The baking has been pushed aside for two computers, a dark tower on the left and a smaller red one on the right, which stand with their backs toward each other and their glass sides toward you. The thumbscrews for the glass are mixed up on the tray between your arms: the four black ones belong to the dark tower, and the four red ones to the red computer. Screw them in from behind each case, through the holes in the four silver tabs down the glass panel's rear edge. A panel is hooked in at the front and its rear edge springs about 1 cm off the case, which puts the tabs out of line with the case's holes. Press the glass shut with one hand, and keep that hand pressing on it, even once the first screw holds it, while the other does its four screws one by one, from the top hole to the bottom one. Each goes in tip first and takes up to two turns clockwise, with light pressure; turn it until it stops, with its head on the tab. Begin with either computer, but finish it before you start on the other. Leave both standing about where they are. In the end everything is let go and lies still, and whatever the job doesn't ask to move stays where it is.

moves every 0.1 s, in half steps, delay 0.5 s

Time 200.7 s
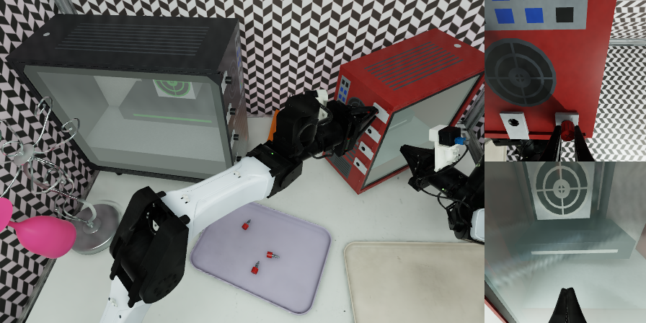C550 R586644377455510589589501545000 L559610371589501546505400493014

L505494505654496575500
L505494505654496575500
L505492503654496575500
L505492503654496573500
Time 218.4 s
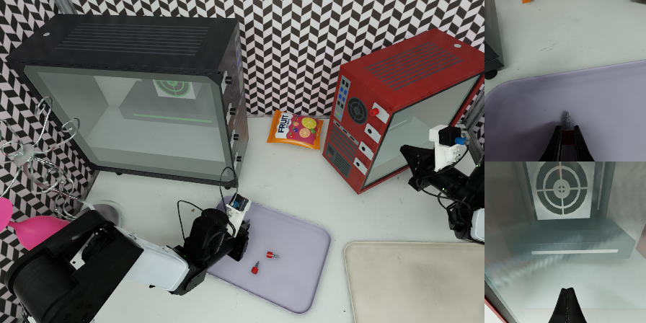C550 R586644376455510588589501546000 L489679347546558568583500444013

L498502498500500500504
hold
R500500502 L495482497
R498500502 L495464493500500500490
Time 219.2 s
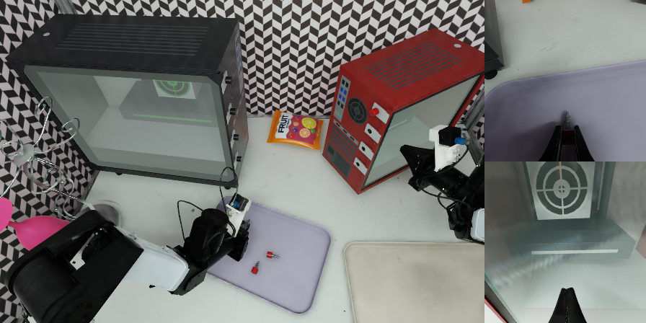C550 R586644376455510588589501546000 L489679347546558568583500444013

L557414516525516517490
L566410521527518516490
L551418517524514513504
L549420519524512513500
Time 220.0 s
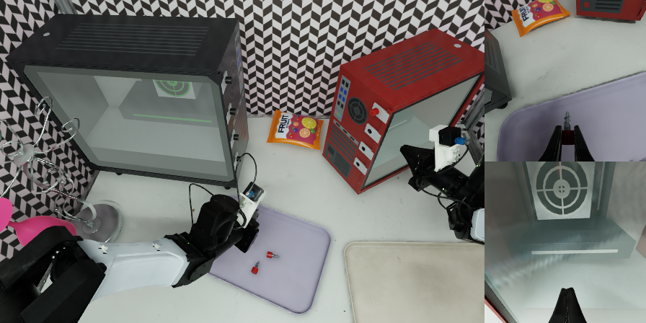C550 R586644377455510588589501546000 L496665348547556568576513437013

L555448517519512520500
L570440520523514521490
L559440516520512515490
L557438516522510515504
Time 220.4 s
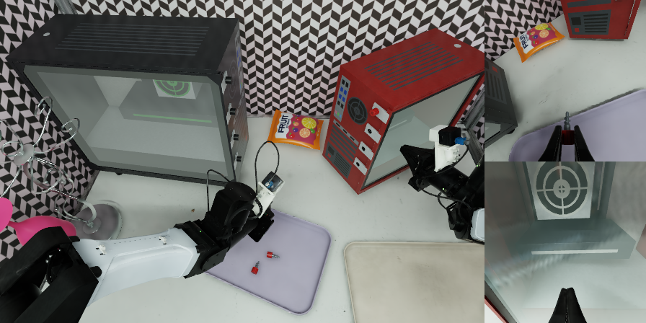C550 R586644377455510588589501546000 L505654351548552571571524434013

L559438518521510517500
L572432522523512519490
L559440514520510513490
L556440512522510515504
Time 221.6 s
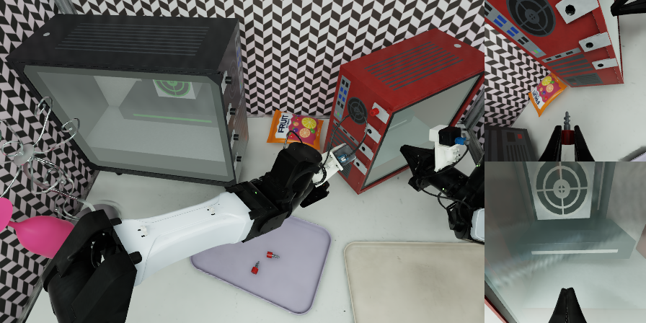C550 R586644377455510588589501546000 L533634361549544575552554434013

L546464510525510521500
L535466507520508515490
L531468506520508515490
L529468504522510513504
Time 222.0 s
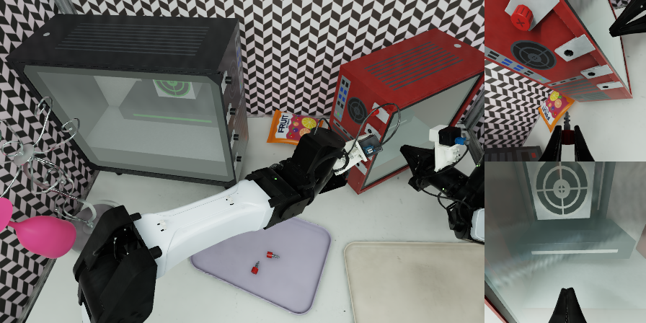C550 R586644377455510588589501546000 L542628364550541576544564437013

L529470504522510513500
L529470502522510513490
L526466500519508507490
L526462500516506502504
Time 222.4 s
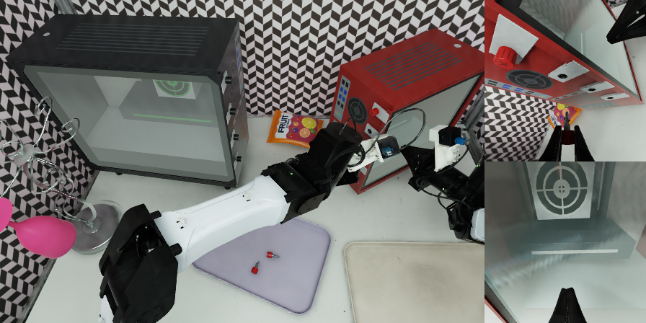C550 R586644377455510588589501546000 L548627367550539577534573441013

R500500500 L528460500512504496500
L529458502511502494490
L524462499509502495490
L518468496508502497504
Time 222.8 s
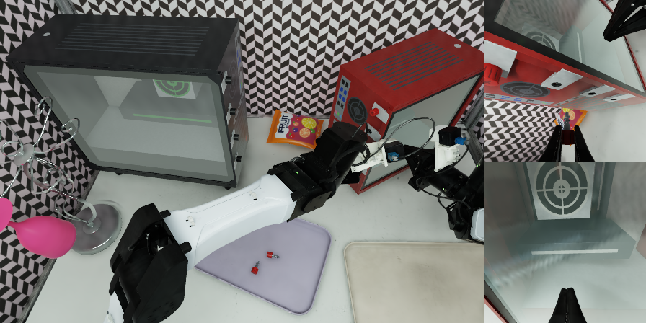C550 R586644377455510588589501546000 L550628368549539578525579444013

L513470494506502497500
L513470494506502497490
L513470494506502497490
L513470494507502495504
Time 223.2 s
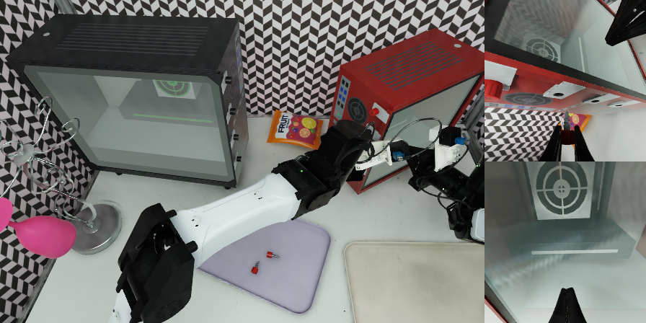C550 R586644377455510588589501546000 L552627370550537578523581447013

L511476494505502495500
L507484495504500497490
L504484499
L500488502504500497504
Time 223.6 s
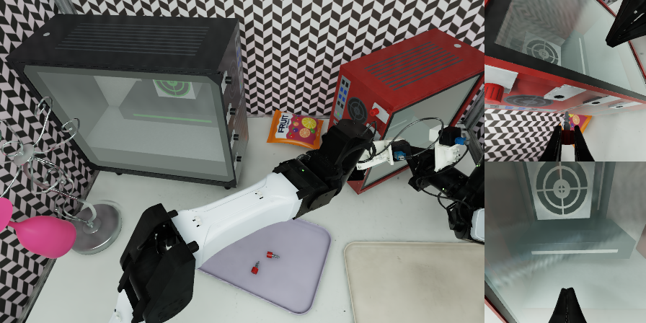C550 R586644377455510588589501546000 L553627370550537578523582447013

L500496502
L498500502500500500490
hold
L498504500500500500504
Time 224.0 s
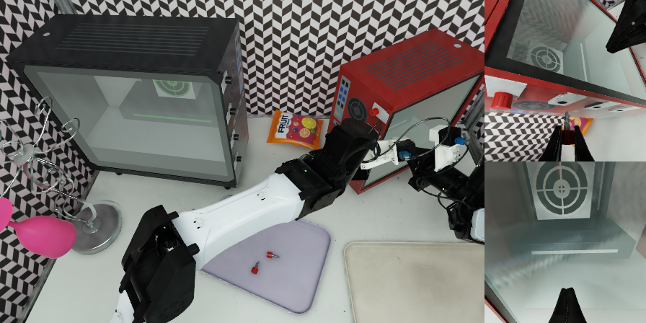C550 R586644377455510588589501546000 L554624369551535579523582448013

hold
L498504500500500500490
L498506500
L498506500
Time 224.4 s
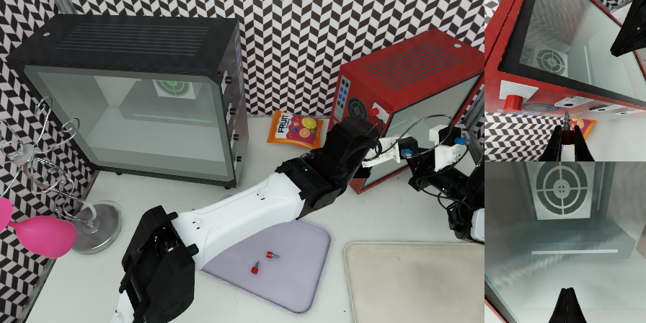C550 R586644377455510588589501546000 L555623369551534579524583449013

L498506500498500500504
L498506500
L498506498498500500490
L500504498
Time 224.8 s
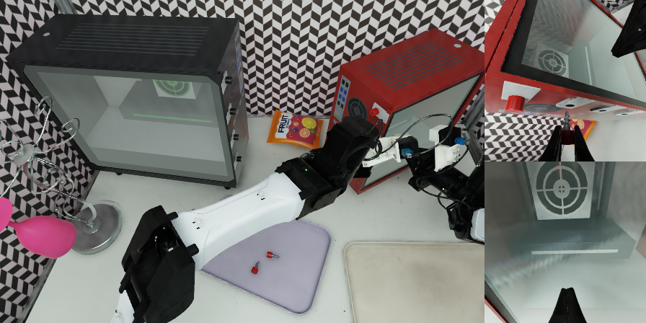C550 R586644377455510588589501546000 L555622369551533579524583450013

L500500500500500500504
L500494500
L500494500500500498490
L502496502
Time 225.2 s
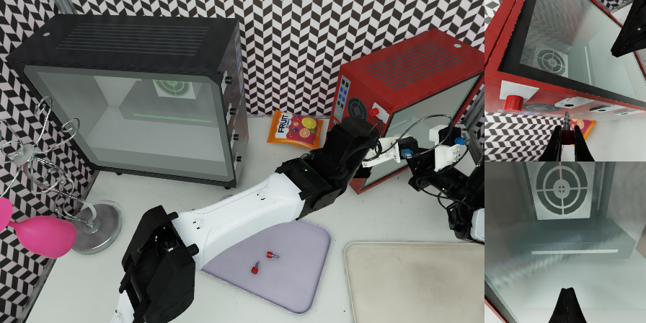C550 R586644377455510588589501546000 L555623369551533579524583449013

L505494503500500498504
L506496503
L509496505500500500490
L509496505
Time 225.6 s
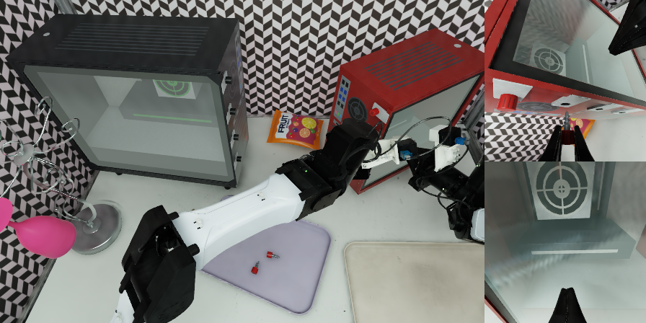C550 R586644377455510588589501546000 L554624369551534579524583449013

L509496505500500500504
L507500505
L507502505498500500490
L506502503
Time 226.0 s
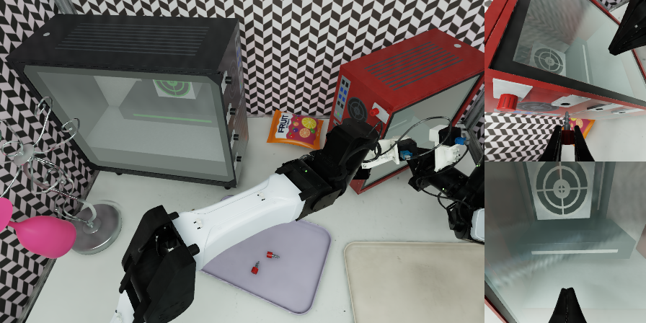C550 R586644377455510588589501546000 L555624369551534579524583449013

L504504501498500502504
L504502501
L504502501498500500490
L502502502
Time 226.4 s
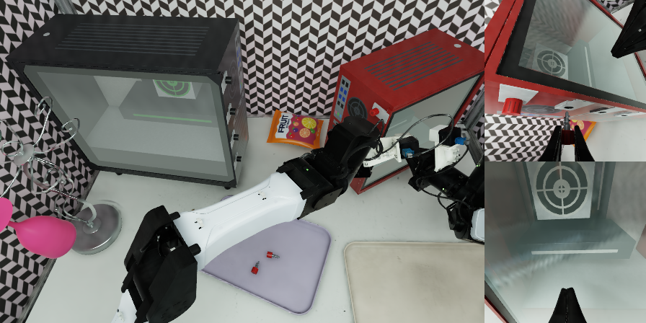C550 R586644377455510588589501546000 L555623369551533579524583449013

L500504502500500500504
L502502500
L502502500500500500490
hold
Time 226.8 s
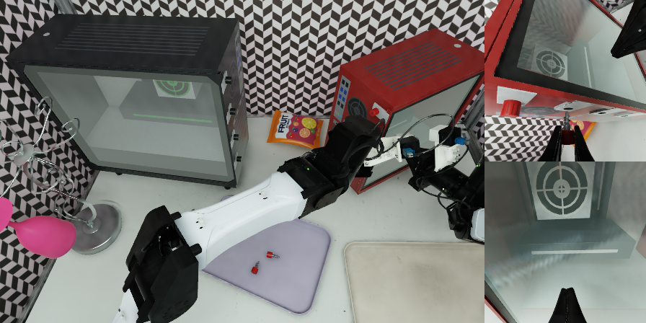C550 R586644377455510588589501546000 L556623369551534579524583449013

L500498502500498500504
hold
L500496500500500498490
hold
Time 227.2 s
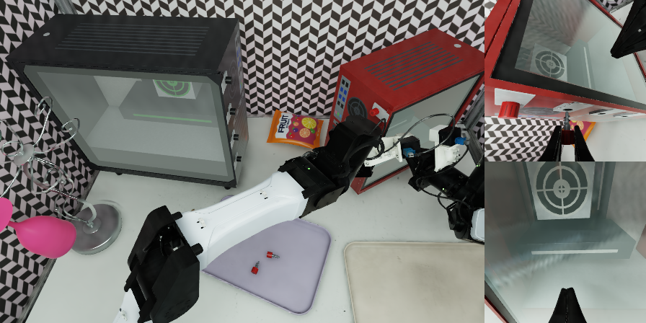C550 R586644377455510588589501546000 L556623370551534579524583449013

L498502500500500500504
hold
R500500502 L500502500500500500490
R498500502 L502502500
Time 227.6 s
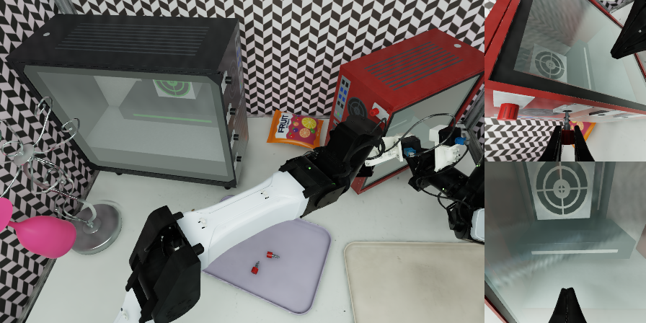C550 R586644377455510588589501546000 L556623370551534579524583449013

L504502501
L504502501500500500504
L506502503
L507502505500500500490
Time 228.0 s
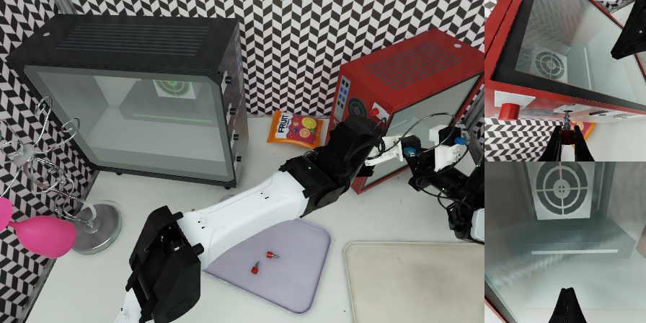C550 R586644377455510588589501546000 L556623370551534579524583449013

L507500505
R500500500 L506498503500500500504
L504498501
L502498502500500500490
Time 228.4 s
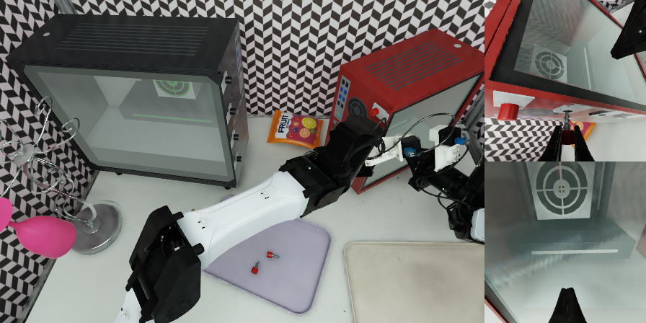C550 R586644377455510588589501546000 L556623370551534579524583449013

hold
L502500502500500500504
R500500502 L496498499
R498500502 L489498493500500500490
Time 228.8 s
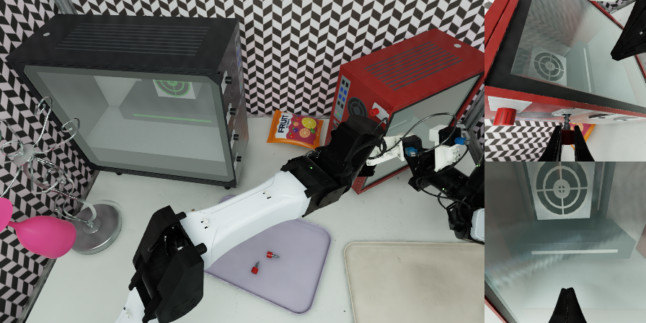C550 R586644377455510588589501546000 L557624370551534579524583449013

L482500490
L476498487
L476492487500500500504
L473492484
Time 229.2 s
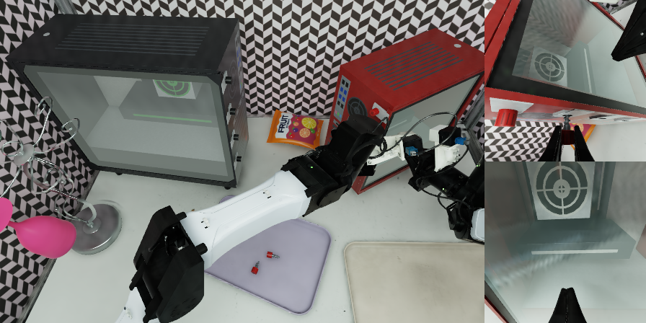C550 R586644377455510588589501546000 L557623370551534579524583449013

L475486483500500500490
L476468485
L482446490505500493504
L487434494509500489500
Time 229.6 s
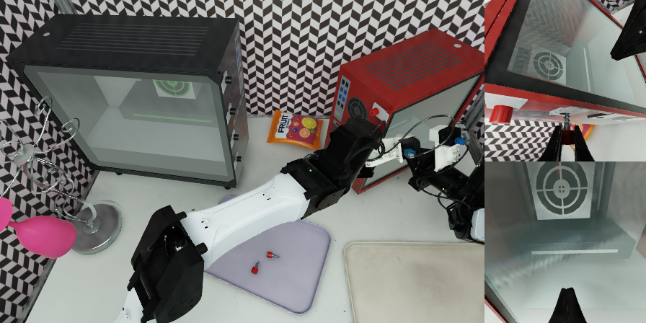C550 R586644377455510588589501546000 L556625370551533579525583449013

L491436495507500489490
L495440497507500491490
R500500502 L498442498507500491504
R500500500 L500442500507500491500
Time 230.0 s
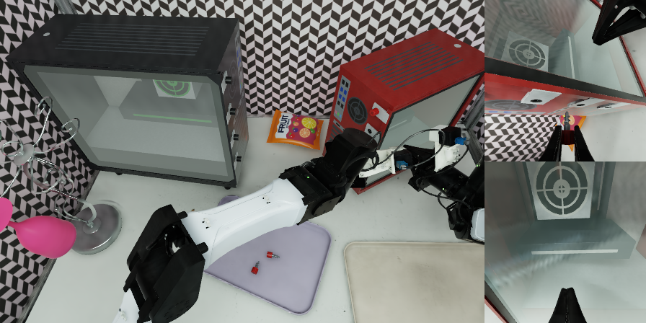C550 R586644377455510588589501546000 L554632369549539578520582446013

L498446500507500491500
L496454499505500493490
L496464499503500495490
L495464497503500495504
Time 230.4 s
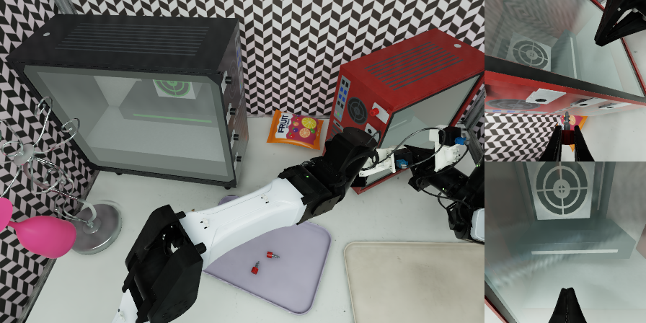C550 R586644377455510588589501546000 L554631369550538578521582447013

L495464497503500495500
L496466499
L494468499503500495490
L496468499
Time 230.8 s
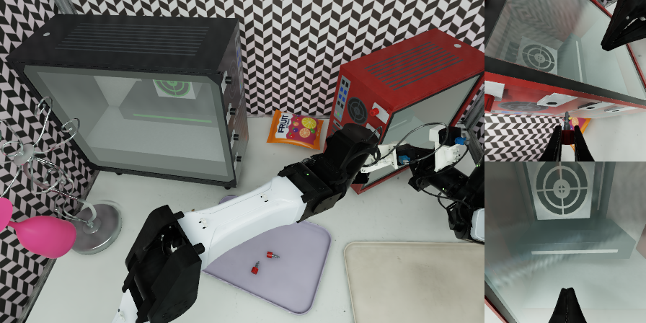C550 R586644377455510588589501546000 L555628369550536578522582448013

L495470497503500495504
L498480498
L498492500
L500504500500500500490
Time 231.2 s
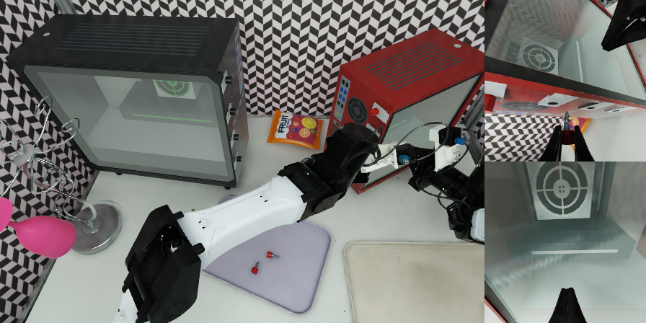C550 R586644377455510588589501546000 L555628369550536578522582448013

L502508500
L502508500500500502504
L500508502
L500508502500500500490
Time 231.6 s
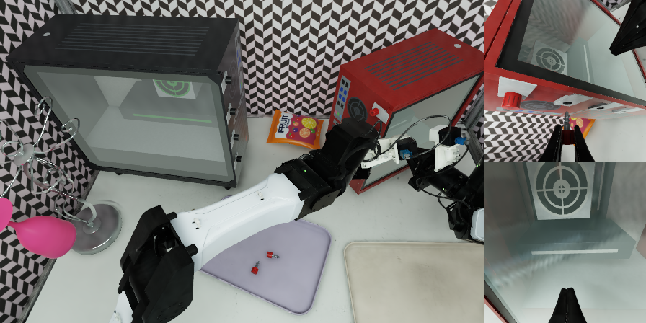C550 R586644377455510588589501546000 L554623369551534579524583449013

L502508500
L502508500500500502504
L500508500
L500510500
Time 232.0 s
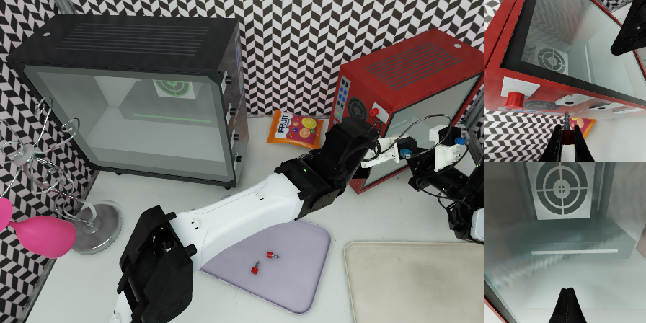C550 R586644377455510588589501546000 L554623369551534579524583449013

L500510500498500502490
L506508499
L512504496500500500504
L514502496
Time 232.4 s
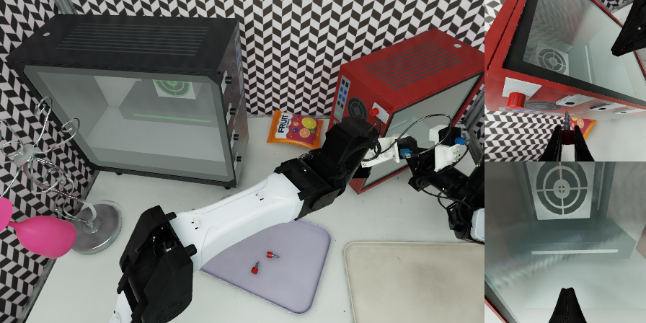C550 R586644377455510588589501546000 L554622369551533579525583449013

L518502496
L518502496500500500490
L518508497
L516522498497500505504
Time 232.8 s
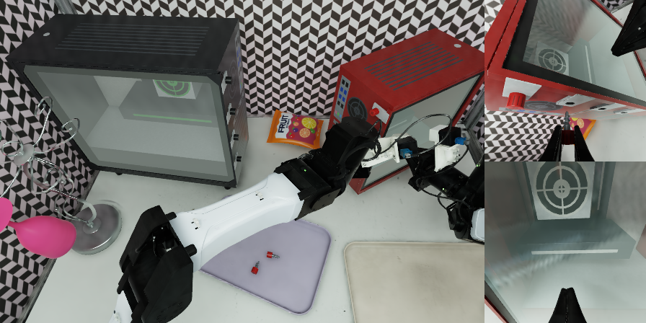C550 R586644377455510588589501546000 L554622369551533579525583449013

L514528500497500506500
L512536500495500507490
L512540500495500507490
L512540500495500507504
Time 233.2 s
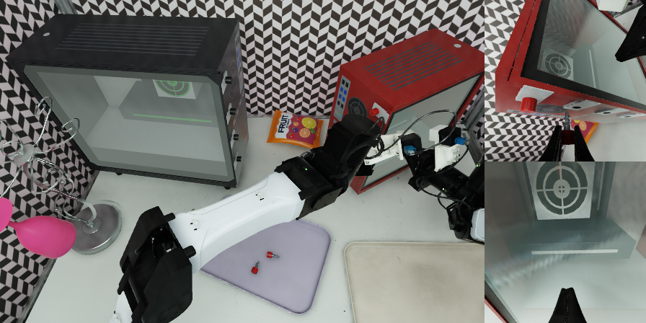C550 R586644377455510588589501546000 L555619368552531580526583451013

L512538500495500507500
L510534499495500507500
L506522497497500505490
L502504498
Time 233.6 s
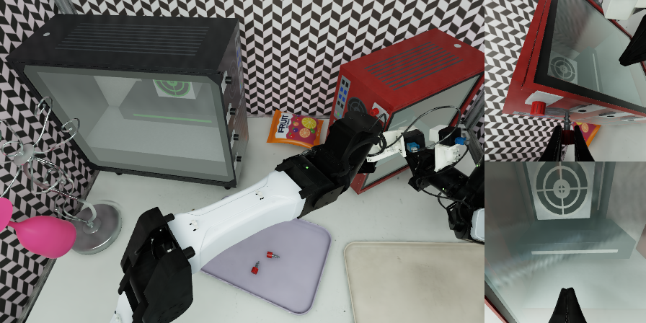C550 R586644377455510588589501546000 L556617368552530580527583451013

L500492500500498498504
L498490502
L498494502
L500500500500500500490
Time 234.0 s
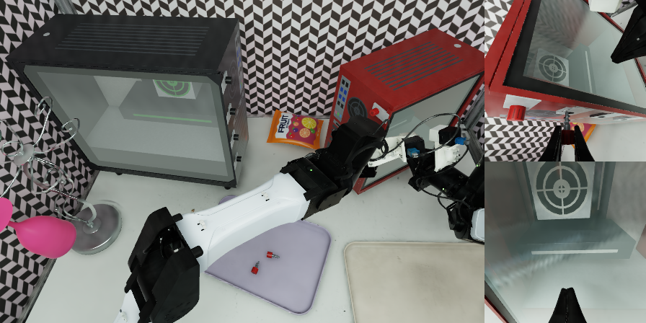C550 R586644377455510588589501546000 L557622368552533579524583449013

hold
L500502500500500500504
R500500502 L496500499
R498500502 L492498497500500500490
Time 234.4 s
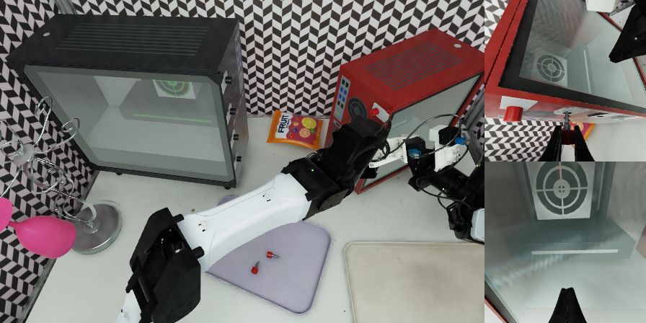C550 R586644377455510588589501546000 L557622368551533579524583449013

L485502496
L479506497500500500504
L479498497
L478476499
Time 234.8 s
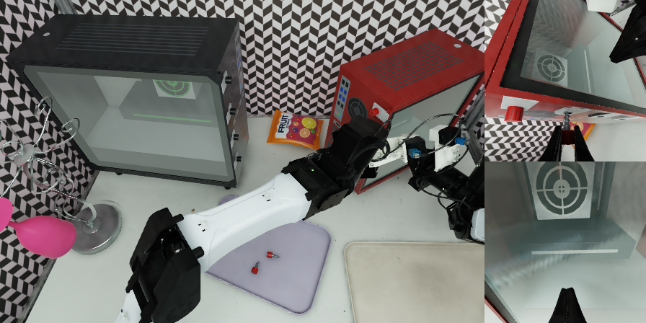C550 R586644377455510588589501546000 L557622368551533579525583449013

L476454501505500491490
L476450501507502491490
L480446499507502491504
L484446502507502491500
